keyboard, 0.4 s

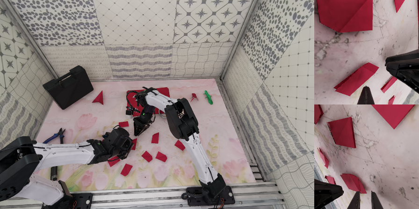R -105 768 405, -42 75 -51, 48 66 58, 16. L -128 760 342, 36 78 52, 42 -63 65, 0. Camera 794, 0 79 62, 100 0 0

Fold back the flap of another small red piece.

R> f1 s1 L> f1
